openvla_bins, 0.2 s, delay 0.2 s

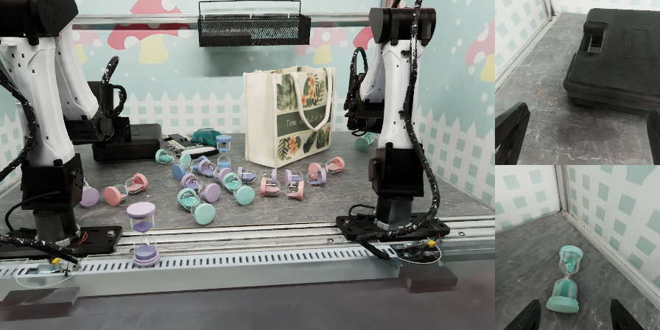R 383 -127 1093, 42 9 90, 89 17 -43, 57. L -393 -89 940, -36 -4 93, 93 -8 36, 93. Camera 346, 0 -94 -34

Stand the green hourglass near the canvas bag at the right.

127 130 138 125 126 133 155 128 128 128 128 128 128 255
